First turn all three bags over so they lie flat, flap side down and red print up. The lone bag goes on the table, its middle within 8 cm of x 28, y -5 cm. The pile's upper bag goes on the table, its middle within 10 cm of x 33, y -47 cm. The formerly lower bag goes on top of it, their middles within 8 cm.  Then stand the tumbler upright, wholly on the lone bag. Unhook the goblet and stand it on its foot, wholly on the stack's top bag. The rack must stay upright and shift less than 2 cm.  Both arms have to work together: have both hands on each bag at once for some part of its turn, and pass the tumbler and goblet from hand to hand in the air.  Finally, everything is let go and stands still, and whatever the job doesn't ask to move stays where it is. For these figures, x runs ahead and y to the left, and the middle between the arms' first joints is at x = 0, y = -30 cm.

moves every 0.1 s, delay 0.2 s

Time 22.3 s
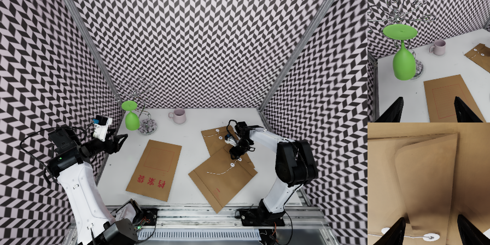C551 R578698338497600495581506558068 L426622333539544581590498457068

R498505497
R498504497
R498502498
R499502498
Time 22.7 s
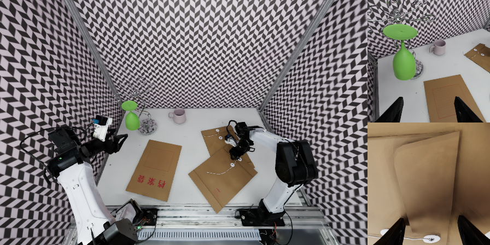C551 R578698338497600495582506558068 L426622333539544581590498457068

R498502498
R499502498
R499502498
R499502497
R499502497
R499502497
R499502497
R499502497
R499502497499500501487
R499502497499500501487
R498502497499500502478
R497502496499499502484
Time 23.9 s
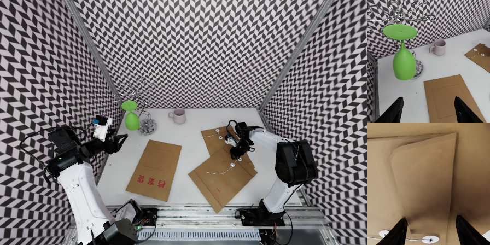C551 R579699339497600496582504557052 L426622333539544581590498457068

R498502495498499502491
R498502495498500502493
R498502496498500502493
R498502495498500502493
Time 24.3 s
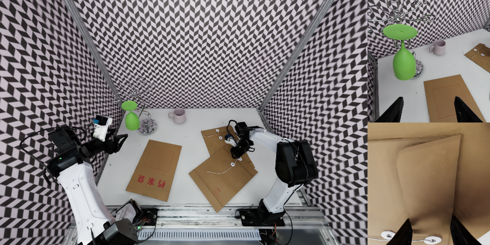C551 R579699339497600496582504557047 L426622333539544581590498457068

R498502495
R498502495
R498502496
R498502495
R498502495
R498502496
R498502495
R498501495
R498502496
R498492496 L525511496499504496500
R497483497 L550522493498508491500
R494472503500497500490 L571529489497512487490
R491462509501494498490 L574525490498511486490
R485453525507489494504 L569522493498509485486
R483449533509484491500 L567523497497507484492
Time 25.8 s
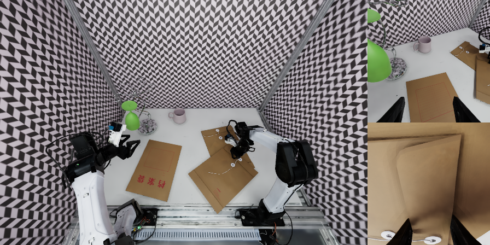C551 R577695339496600494581507559047 L446633328555542572582486445059

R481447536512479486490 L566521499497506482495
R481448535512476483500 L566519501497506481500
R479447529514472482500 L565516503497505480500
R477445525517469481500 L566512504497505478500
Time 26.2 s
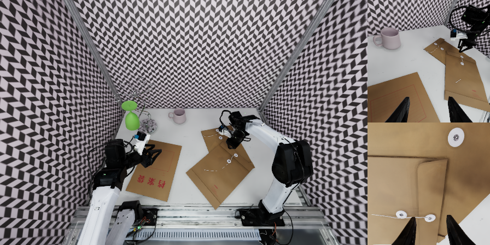C551 R567680351501600508568494573037 L471646323573539557568468434051

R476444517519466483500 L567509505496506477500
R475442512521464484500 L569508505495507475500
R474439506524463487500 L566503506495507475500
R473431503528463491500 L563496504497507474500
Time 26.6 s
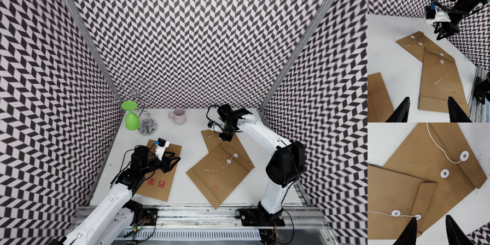C551 R555669355509597522538476590037 L494660319585533541553448433051

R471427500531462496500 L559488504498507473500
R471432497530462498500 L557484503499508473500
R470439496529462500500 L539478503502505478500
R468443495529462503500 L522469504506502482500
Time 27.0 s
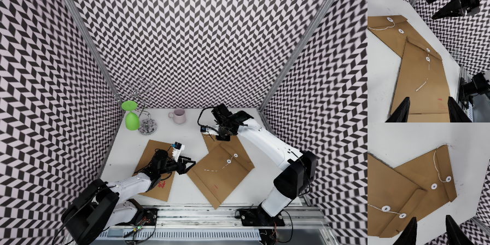C551 R543653351497589546495454589037 L514673318593524527536429440051

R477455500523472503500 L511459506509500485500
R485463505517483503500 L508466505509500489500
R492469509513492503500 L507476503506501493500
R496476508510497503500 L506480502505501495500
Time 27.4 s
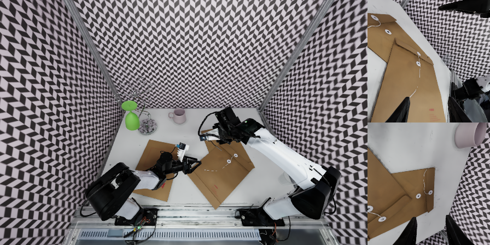C551 R537646349483582554474443578037 L517668319595514527528427438051

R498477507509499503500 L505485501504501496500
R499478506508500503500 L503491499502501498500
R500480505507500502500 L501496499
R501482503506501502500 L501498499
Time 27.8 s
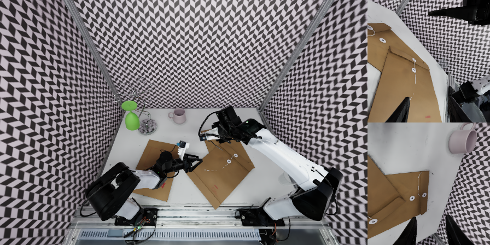C551 R536645350480580557472440575037 L518664319596509527525428435051

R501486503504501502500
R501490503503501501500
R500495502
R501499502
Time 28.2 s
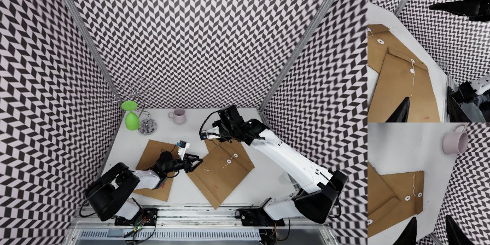C551 R536641351478577560473436572037 L518663319596508527524428434051

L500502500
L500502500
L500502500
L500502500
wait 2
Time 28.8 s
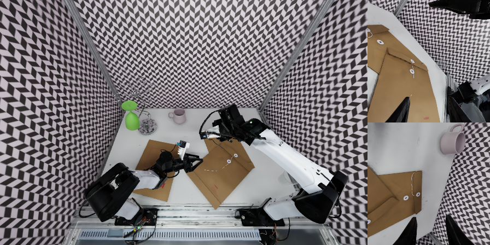C551 R536641351478577560473436572037 L518663319596508527524428435051

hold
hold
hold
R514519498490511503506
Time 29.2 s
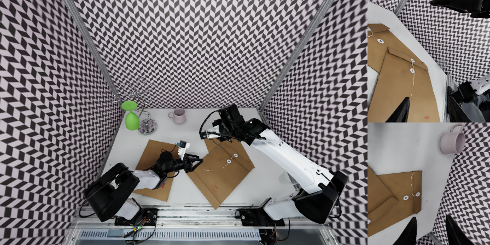C551 R536640351478577561473436572037 L519664319596509527525428435051

R527538496481521505506
R537555492473530507529
R544570489467536507526
R543580484463538508514
R540581481463539509500
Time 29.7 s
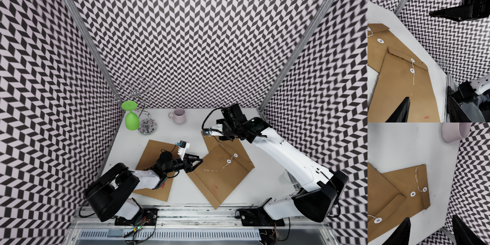C551 R545647352487583554496445583067 L519664319596509527525428435051

R539576479464540509500
R538572478465541509500
R536568477467541508500
R534567475467541508500
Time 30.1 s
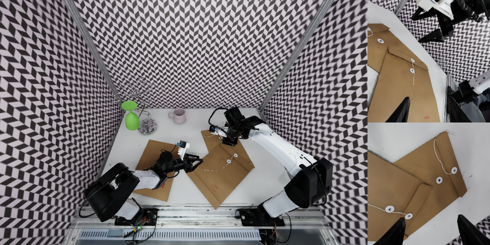C551 R559666351497595531534471590068 L519664319596509527525428435051

R531563474469539507500
R528558475470537506500
R517542476477526504500
R506527478483515503500
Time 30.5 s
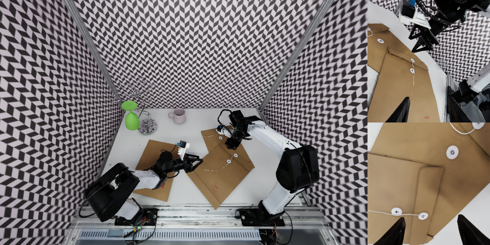C551 R571683350499600510568493573068 L519664319596509527525428435051

R499514479488507503500
R497511480490504503500
R498511481490503502500
R498510481490502502500
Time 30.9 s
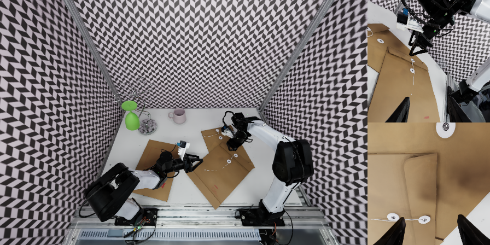C551 R573687349498600504576499565068 L519664319596509527525428435051

R499510483491501501500
R500510486493501501500
R500507491495500500500
R500503496
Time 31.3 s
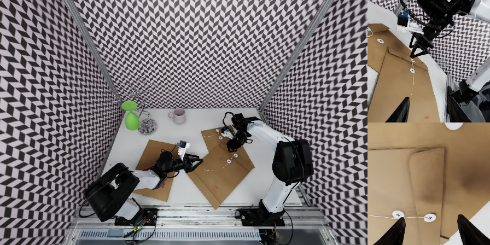C551 R573689345497600497578504563068 L519664319596509527525428435051

hold
R500499503
R500499503
R500499503
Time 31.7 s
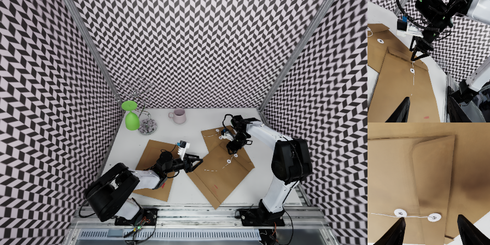C551 R573690343497600494578506563068 L519664319596509527525428435051

R500499503
R500499503
R500499503
R500499503
R500499503
R500498503
R500499502
hold
R501510500
R501520500500500501500
R501524499
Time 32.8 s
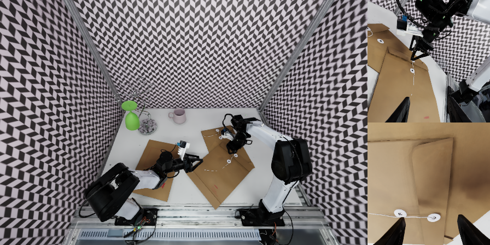C551 R573690344497600495578506563068 L519664319596509527525428435051

R501525497
R500519498
R499513499
R499510498
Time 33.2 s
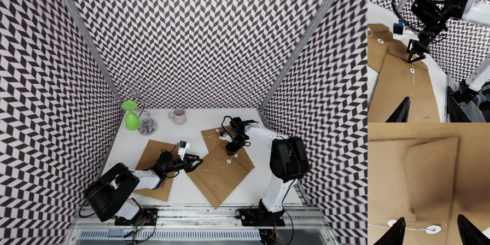C551 R573696344497600495578506563068 L519664319596509527525428435051

R499510496
R500511495
R500511494
R500509494
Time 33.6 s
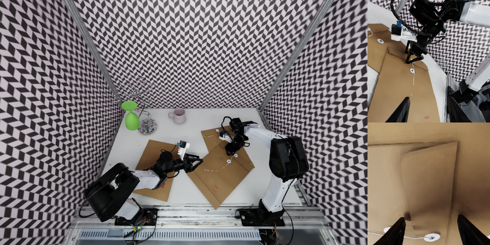C551 R573697345496600496578505563068 L519664319596509527525428435051

R500507494
R500506495
R500505494
R500504494
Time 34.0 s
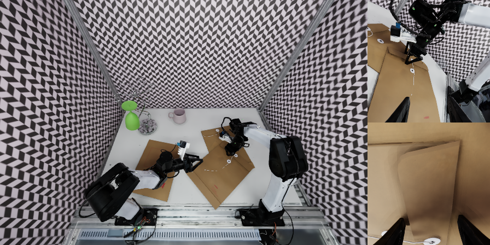C551 R573698345496600496578505563068 L519664319596509527525428435051

R500504494
R500504495
R500504495
R500504495
R500504495
R500504495
R500504495
R500504495
R500504495
R500504495498500501487
R500504495498500501487
R498504493497500501477
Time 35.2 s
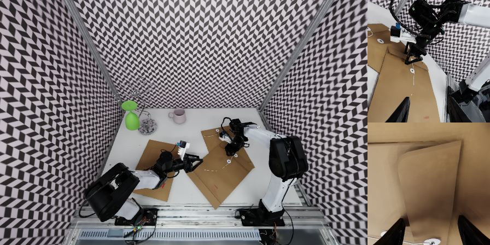C551 R573699345497600497577505563063 L519664319596509527525428435051

R498504492496500501484
R498504492497500500491
R499504492497500500494
R499504492497500500494
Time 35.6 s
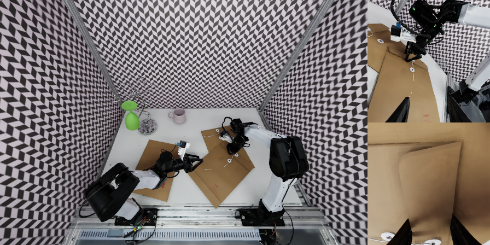C551 R574699346496600498578505563047 L519664319596509527525428435051

R499504492497500500494
R498504492497500500504
R499504492496500500500
R499504492496500500500
R499504492496500500490
R499504492496500500504
R499504492496500500500
R499504492497500500500
R498504492497500500490
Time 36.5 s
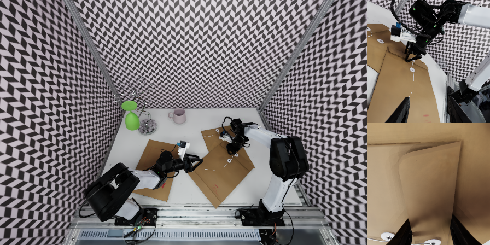C551 R574699346496600498578505563047 L519664319596509527525428435051

R498504492496500500490
R498497493496500500504
R497489494496500500500
R497482495496500500500
